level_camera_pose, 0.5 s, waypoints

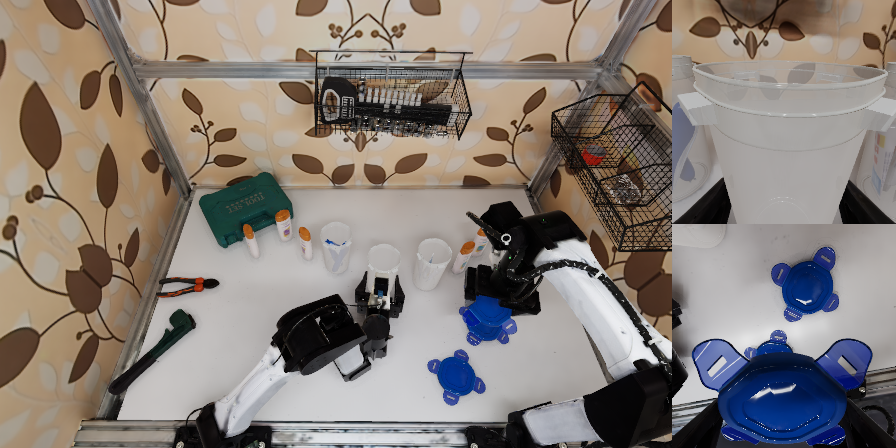R 309 693 341, 0 100 -1, 97 0 -26, 87. L 108 821 481, 16 -3 99, 99 -3 -16, 73. Camera 887, -1 78 63, 100 1 0
R577673335500600499597500474087 L527705370516497599599497484073

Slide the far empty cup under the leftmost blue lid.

R577673335500600499597500474080 L537705344521500598598500479062
